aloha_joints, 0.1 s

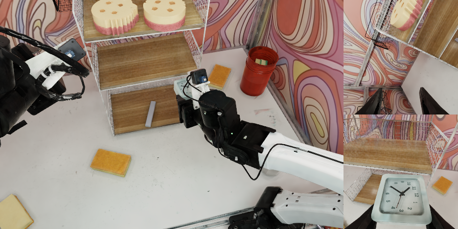R joints 39 59 37 2 29 9, 317 -155 249, 94 14 -29, 15 -99 1, 61. L joints -45 69 97 -52 -31 48, 284 147 455, 91 -19 -36, -41 -43 -81, 53. Camera -123 -9 789, 58 -12 -81, -22 -98 -1
[-0.778, 1.198, 1.695, -0.913, -0.535, 0.832, 0.56, 0.684, 1.025, 0.649, 0.040, 0.504, 0.155, 0.64]

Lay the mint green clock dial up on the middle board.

[-0.778, 1.198, 1.695, -0.913, -0.535, 0.832, 0.56, 0.765, 1.121, 0.768, 0.025, 0.614, 0.179, 0.22]
